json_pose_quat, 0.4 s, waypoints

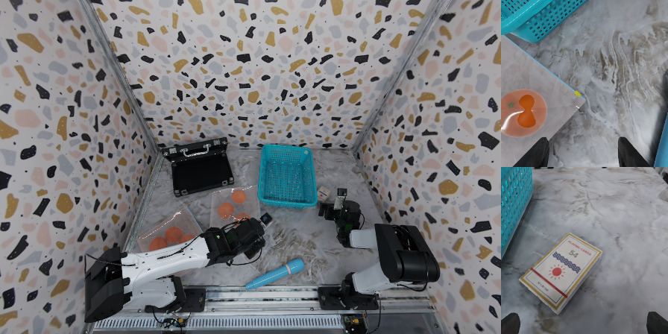R 361 -334 57, 87 -9 -49, -9 -100 2, 95. L 179 22 141, 46 -44 -77, -76 -65 -8, 52. Camera -105 64 882, 64 -3 -77, -1 -100 2
{"right": {"position": [0.361, -0.334, 0.057], "rotation": [0.032, 0.862, -0.033, 0.504], "gripper": 0.095}, "left": {"position": [0.179, 0.022, 0.141], "rotation": [0.106, 0.848, -0.406, 0.324], "gripper": 0.052}}

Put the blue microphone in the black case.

{"left": {"position": [0.075, -0.060, 0.077], "rotation": [0.146, 0.794, -0.553, 0.205]}}
